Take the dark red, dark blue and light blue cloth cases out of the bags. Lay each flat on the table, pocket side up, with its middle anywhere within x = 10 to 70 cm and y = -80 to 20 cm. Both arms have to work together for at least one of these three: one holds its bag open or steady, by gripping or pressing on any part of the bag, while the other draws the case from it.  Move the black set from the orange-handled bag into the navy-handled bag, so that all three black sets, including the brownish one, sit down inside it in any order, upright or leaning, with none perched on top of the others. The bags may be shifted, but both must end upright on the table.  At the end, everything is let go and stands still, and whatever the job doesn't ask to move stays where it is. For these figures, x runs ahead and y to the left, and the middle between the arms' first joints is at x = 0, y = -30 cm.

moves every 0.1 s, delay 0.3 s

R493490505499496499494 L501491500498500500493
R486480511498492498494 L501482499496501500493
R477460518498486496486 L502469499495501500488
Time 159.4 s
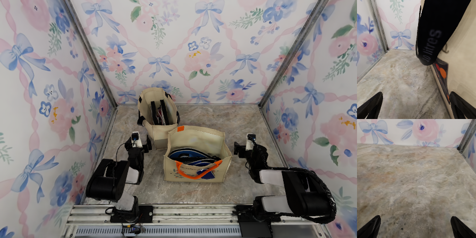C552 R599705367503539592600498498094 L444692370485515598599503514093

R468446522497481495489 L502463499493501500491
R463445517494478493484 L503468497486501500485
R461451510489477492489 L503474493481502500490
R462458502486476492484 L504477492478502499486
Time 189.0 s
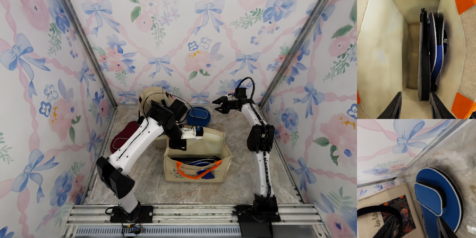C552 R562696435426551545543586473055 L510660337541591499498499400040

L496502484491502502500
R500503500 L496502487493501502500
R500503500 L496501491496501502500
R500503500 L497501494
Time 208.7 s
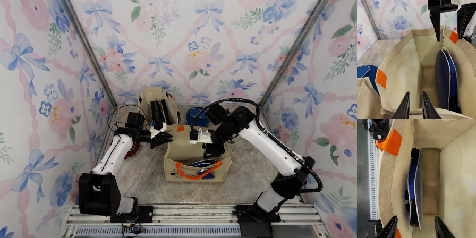C552 R530661327459591489504514599050 L493660347596529507506504400018

R497501501 L499507500498499503500
R498500501 L499506501498499503500
R498499501 L499506501498499503500
R498498500 L499506501499499503500
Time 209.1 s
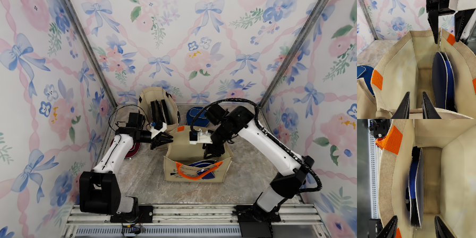C552 R530662327460591488504515599050 L494660347596527504504501400018

R499498500 L499506501499499503500
L499505501
L499505501
L499505501
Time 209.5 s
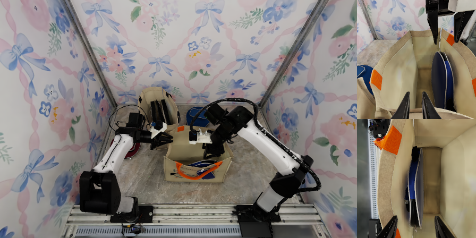C552 R530662327460591488504515599050 L494660346596527504504500400017

L499505501
L499505501
L499505501
L499505501
L499505501
R500510499500499499500 L499506501
R500519498 L499506501
R501533495499498497500 L499507501
R503539493499497498500 L499508501
R502525496501497500500 L499508501
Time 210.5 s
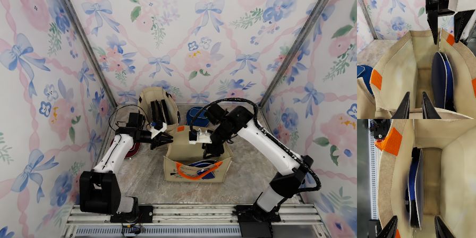C552 R530662327460591488503515599050 L494660346596527504504500400017

R501520499503498501500 L499508501
R499518502504498503500 L499508501
R501518500503499502500 L499508501
R501515500503499501500 L499508501
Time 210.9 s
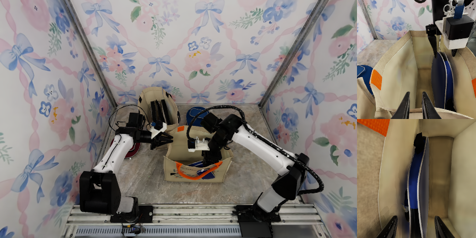C552 R531675325465592482502520598050 L494660346596527504504500400017

R500506501503499501500 L499508501
R501501500503499501500 L499508501
R502499499502499501460 L499508501
R504499498502499500460 L499508501
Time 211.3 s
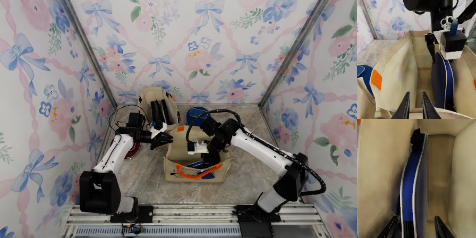C552 R530681325464592483501519598049 L494660346596527504504500400017

R504499498502500500470 L499508501
R504499498501500500481 L499508501
R504499498501500500481 L499508501
R503499499501500500481 L499508501
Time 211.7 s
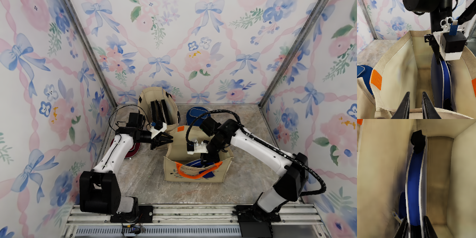C552 R530681325463591483501518598020 L494660346596527504504500400017

R503499508 L499508501
R502499519 L499508501
R501499518 L499508501
R499499515 L499508501
